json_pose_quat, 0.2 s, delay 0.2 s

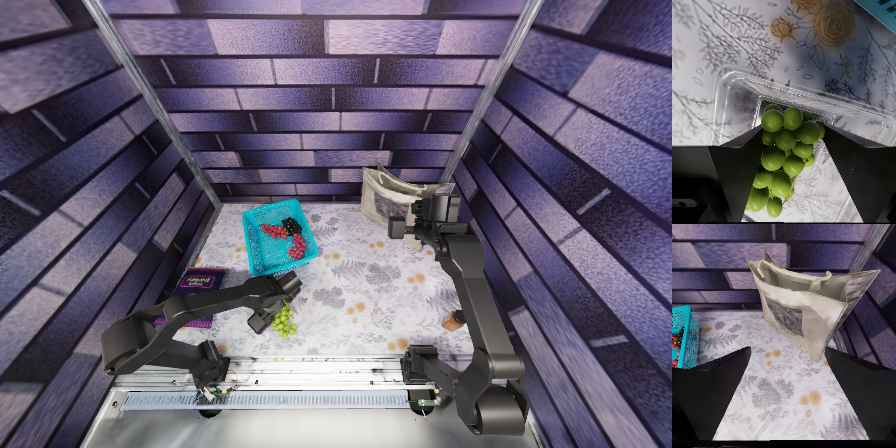R 357 -307 305, 79 0 -61, 0 -100 -1, 86. L 181 139 24, 15 7 -99, 77 -64 7, 56. Camera -52 -69 795, 64 0 -77, 1 -100 0
{"right": {"position": [0.357, -0.307, 0.305], "rotation": [0.002, -0.898, 0.003, -0.440], "gripper": 0.086}, "left": {"position": [0.181, 0.139, 0.024], "rotation": [0.001, 0.901, 0.425, 0.081], "gripper": 0.056}}

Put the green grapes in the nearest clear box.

{"left": {"rotation": [0.001, 0.903, 0.422, 0.081], "gripper": 0.071}}
